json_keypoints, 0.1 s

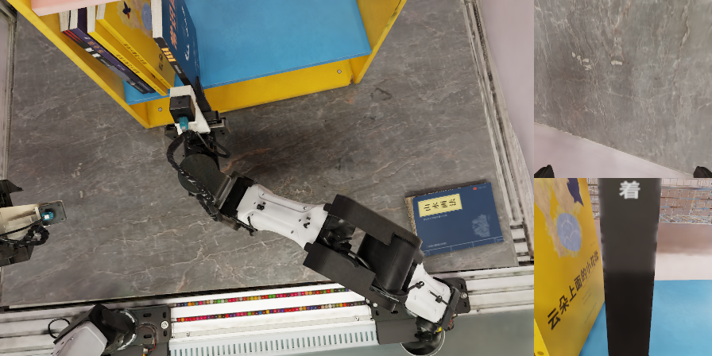R 421 97 199, 100 3 8, 3 -100 5, 12. L 225 416 161, 29 3 -96, -95 -11 -29, 86. Camera 142 -7 756, 18 -1 -98, -9 -100 0
{"right": {"points": [301.1, 93.0, 190.2, 420.3, 112.7, 198.6, 421.2, 80.5, 200.1]}, "left": {"points": [190.4, 412.7, 276.1, 174.3, 410.1, 145.9, 275.5, 422.2, 176.6]}}

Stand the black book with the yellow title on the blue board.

{"right": {"points": [326.8, 100.9, 182.8, 446.5, 112.3, 190.0, 446.7, 92.4, 191.2]}, "left": {"points": [190.4, 412.7, 276.0, 174.5, 410.1, 145.9, 275.2, 422.2, 176.4]}}
